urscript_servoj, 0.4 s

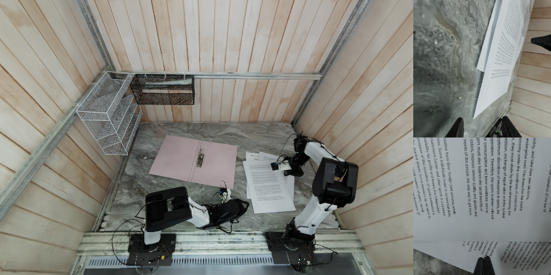R joints -14 104 73 -63 -5 -106, 304 -366 53, -5 10 -99, 100 2 -5, 0. L joints -75 107 38 39 -11 -96, 143 -120 38, 40 -77 -49, 23 -44 87, 38. Camera -126 72 876, 65 -1 -76, -1 -100 1
servoj([-0.2475, 1.8175, 1.2817, -1.1072, -0.0834, -1.8454]) # right
rq_move(255) # right
servoj([-1.3110, 1.8677, 0.6587, 0.6807, -0.1949, -1.6799]) # left
rq_move(152) # left

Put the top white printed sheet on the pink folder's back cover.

servoj([-0.2631, 1.8560, 1.2284, -0.9942, -0.1098, -1.9010]) # right
servoj([-1.3143, 1.9205, 0.7224, 0.6880, -0.2084, -1.6806]) # left
